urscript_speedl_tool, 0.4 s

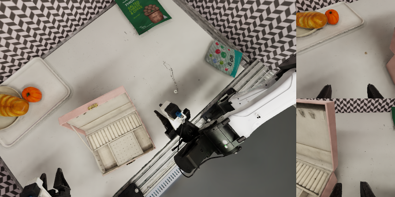R 45 560 64, -69 41 59, 67 5 74, 21. L -322 595 -152, -32 50 81, 94 9 32, 44. Camera 752, 1 98 19, 100 -1 0

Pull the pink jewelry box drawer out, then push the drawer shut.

speedl(in_tool([-0.033, -0.094, -0.064, 0.01, -0.10, 0.02]), a=5) # right
rq_move(197) # right
speedl(in_tool([-0.015, 0.018, -0.035, -0.31, -0.16, 0.13]), a=5) # left
rq_move(129) # left
